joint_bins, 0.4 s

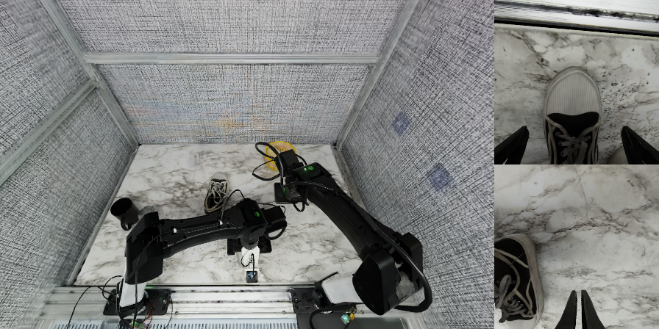R joints 22 85 73 -60 5 21, 302 -196 168, 31 3 -95, 2 -100 -3, 3. L joints -68 120 100 -74 2 109, 142 -59 92, -4 4 -100, -6 100 4, 90. Camera -59 -53 800, 64 -1 -77, -1 -100 0

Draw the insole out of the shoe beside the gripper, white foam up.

132 132 132 123 127 132 8 122 123 118 133 128 129 255
